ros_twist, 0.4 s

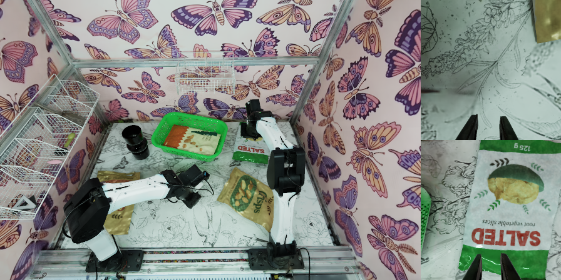R 520 -256 139, 44 -2 -90, -7 -100 -2, 21. L 224 17 68, 21 -19 -96, -72 -70 -2, 21. Camera -124 -62 888, 63 0 -77, -1 -100 -1

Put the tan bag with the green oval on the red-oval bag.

right_twist: {linear: {x: -0.001, y: -0.001, z: 0.001}, angular: {x: -0.01, y: -0.01, z: 0.01}}
right_gripper: {position: 0.022}
left_twist: {linear: {x: 0.003, y: -0.249, z: 0.007}, angular: {x: -0.10, y: -0.05, z: -0.95}}
left_gripper: {position: 0.022}
